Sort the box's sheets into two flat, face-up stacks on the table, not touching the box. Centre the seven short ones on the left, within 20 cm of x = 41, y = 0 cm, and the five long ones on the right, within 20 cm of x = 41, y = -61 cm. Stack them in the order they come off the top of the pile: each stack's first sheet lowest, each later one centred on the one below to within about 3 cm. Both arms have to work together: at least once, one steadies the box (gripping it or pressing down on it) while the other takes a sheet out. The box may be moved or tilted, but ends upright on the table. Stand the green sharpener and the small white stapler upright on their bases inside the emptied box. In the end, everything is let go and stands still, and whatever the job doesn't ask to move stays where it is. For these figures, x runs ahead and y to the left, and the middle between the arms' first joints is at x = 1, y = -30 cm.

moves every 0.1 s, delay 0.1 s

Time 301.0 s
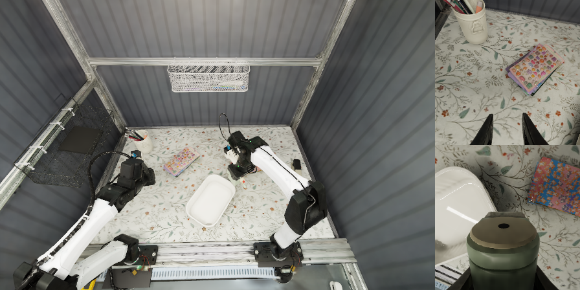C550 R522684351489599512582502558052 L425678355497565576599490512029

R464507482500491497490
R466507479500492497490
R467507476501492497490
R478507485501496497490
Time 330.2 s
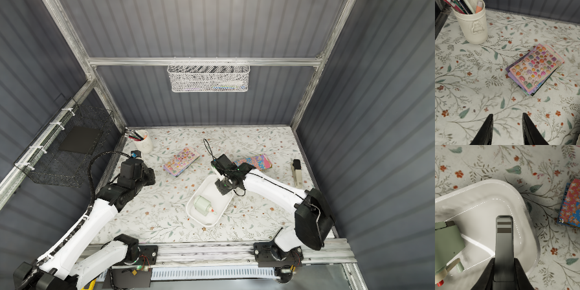C550 R509696345480593532580496560021 L425678355497565576599490512029

R478502503500490504490
R478503502500490504490
R481503502500492504490
R483502502500493504490
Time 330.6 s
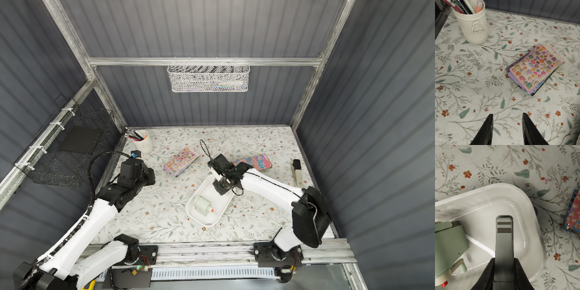C550 R506696345479593530577497564021 L425678355497565576599490512029

R486501503500495504490
R486501503500496505490
R487502503500496504490
R488502503500496504490
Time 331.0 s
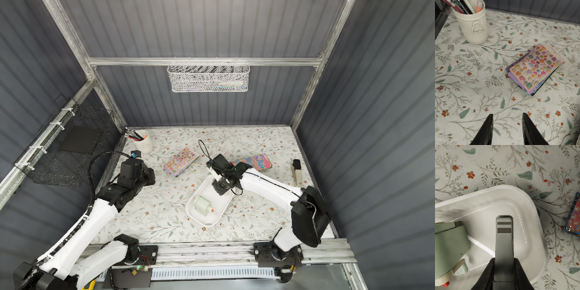C550 R505696345477593530576497565021 L425678355497565576599490512029

R490502502500496503490
R492500502501497503490
R495499501
R498500501
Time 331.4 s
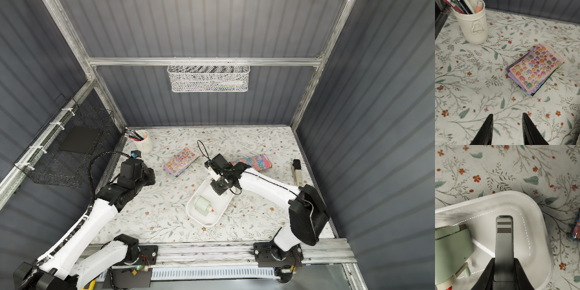C550 R502696346473592530574499568021 L425678355497565576599490512029

hold
R502501499
R502502498
R502502498
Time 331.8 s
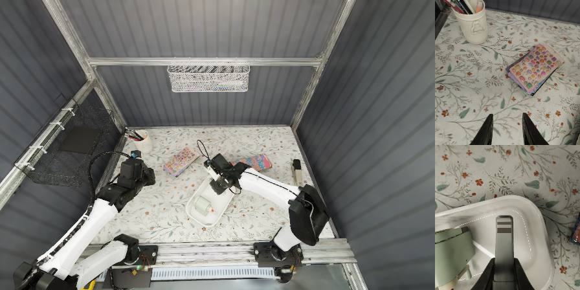C550 R502696346473591530573500568021 L425678355497565576599490512029

R502502498
R502502499
R502502499
R502502499
R502502499
R502513498
R503524497
R502535497499501499490
R499535500
R496526504
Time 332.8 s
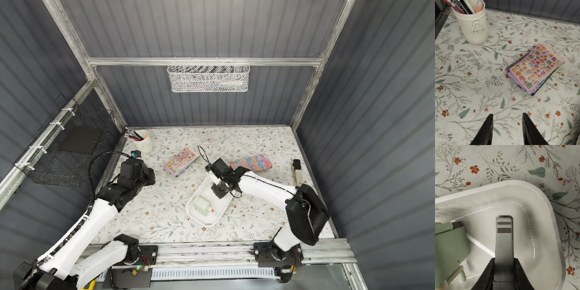C550 R504707344476593527573499568021 L425678355497565576599490512029

R495521505502502502490
R494516505502502503490
R495516504502502502490
R497515503
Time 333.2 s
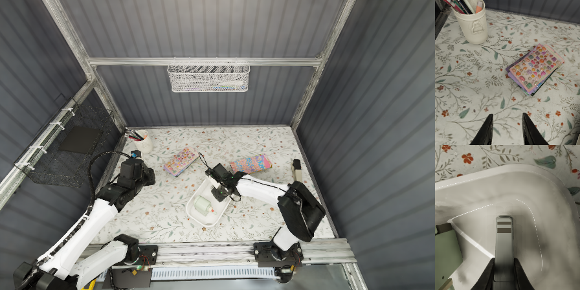C550 R503712344475593528573500568021 L425678355497565576599490512029

R497510503
R498508504
R498508503
R499511502
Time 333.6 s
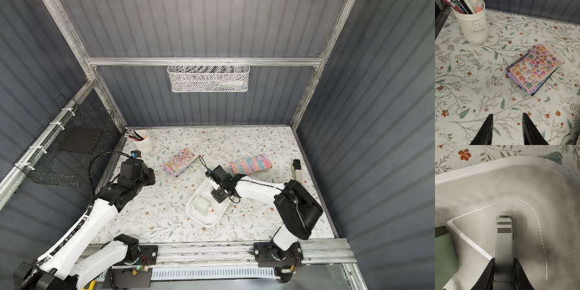C550 R503715344474592529573500568021 L425678355497565576599490512029

R500510501
R500509502
R499508502
R500508501
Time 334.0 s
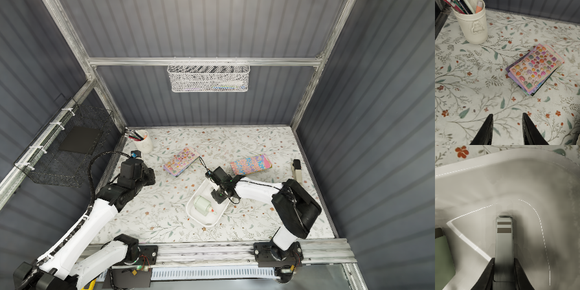C550 R502716345473592529573500568021 L425678355497565576599490512029

R501508500
R502508499499502499522
R503508499499502499522
R503508499498502499517
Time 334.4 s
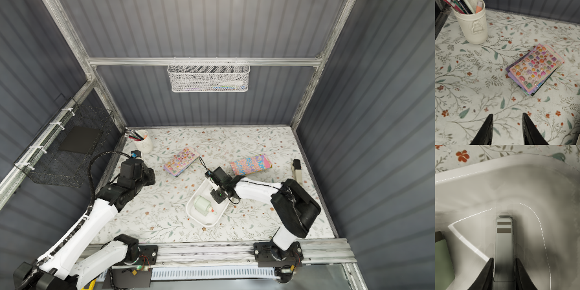C550 R502716345472591530573500568040 L425678355497565576599490512029

R503507499
R503506499
R503503499
R502501499
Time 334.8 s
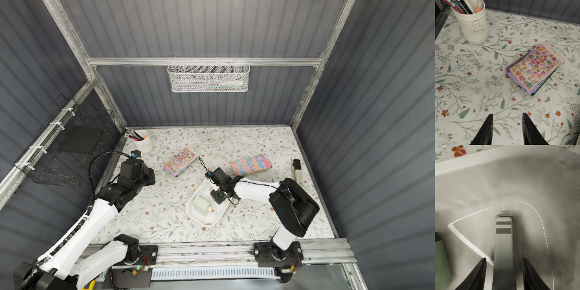C550 R502718345473592529574500567041 L425678355497565576599490512029

R502501500
hold
hold
R501485500
R501470501
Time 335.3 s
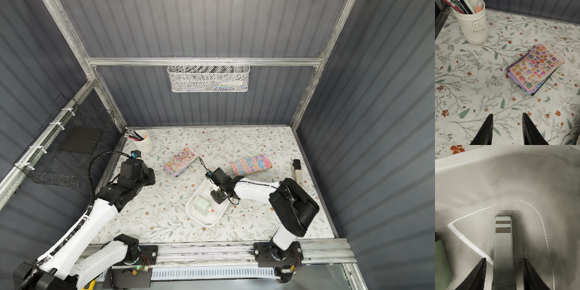C550 R503718344474592529574500567041 L425678355497565576599490512029

R503451506
R503434513
R509426519503499502500
R517428521
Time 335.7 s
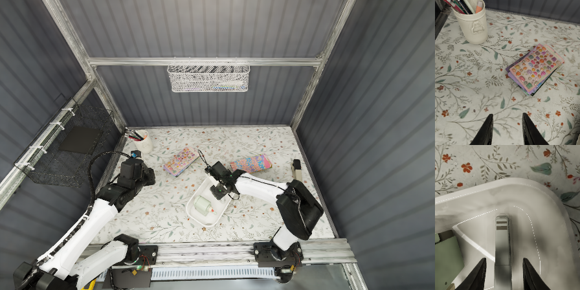C550 R503701350474591531576500565041 L425678355497565576599490512029

R521436519499497498500
R521441516498496498500
R514461505497495498500
R508482496497495498500
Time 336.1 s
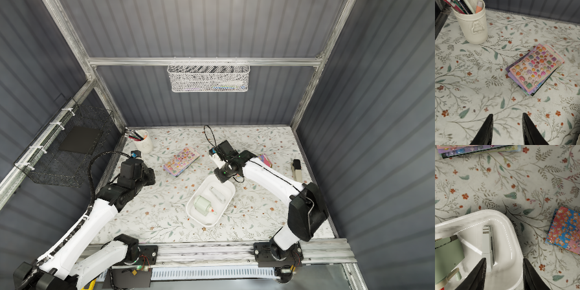C550 R508684358474591534577499563041 L425678355497565576599490512029

R504498490496495498500
R501500492497495499500
R499498495498496500500
R499498496499496500500
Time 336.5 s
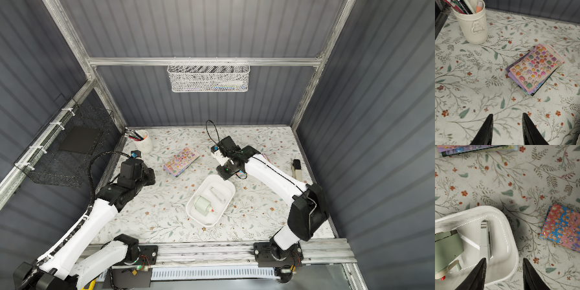C550 R509684356475592530576499565041 L425678355497565576599490512029

R498497498
R498496500
R498496501
R498496502
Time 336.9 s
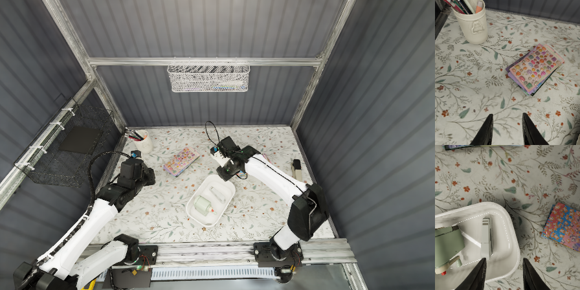C550 R509684355475593528574500567041 L425678355497565576599490512029

R499496502
R499498502
hold
hold
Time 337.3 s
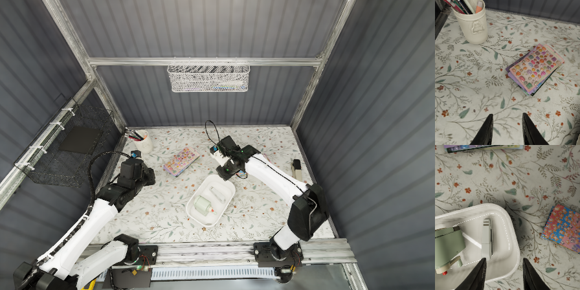C550 R509684356474592529574500567041 L425678355497565576599490512029

hold
hold
hold
hold
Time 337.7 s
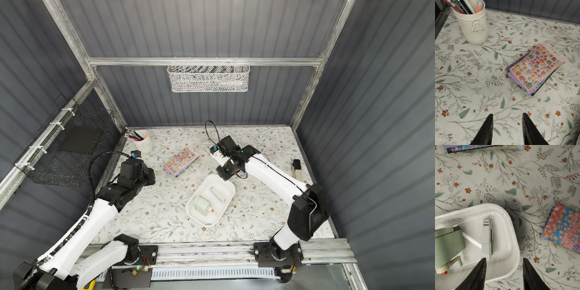C550 R509684356474592529574500567041 L425678355497565576599490512029

hold
hold
hold
hold
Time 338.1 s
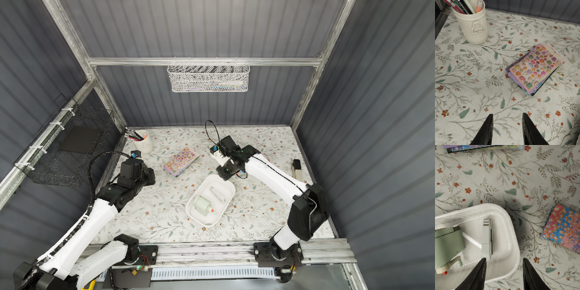C550 R509684356474592529574500567041 L425678355497565576599490512029

hold
hold
hold
hold
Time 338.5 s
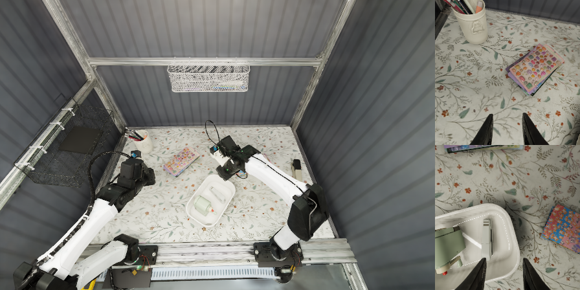C550 R509683356474592529574500567041 L425678355497565576599490512029

done
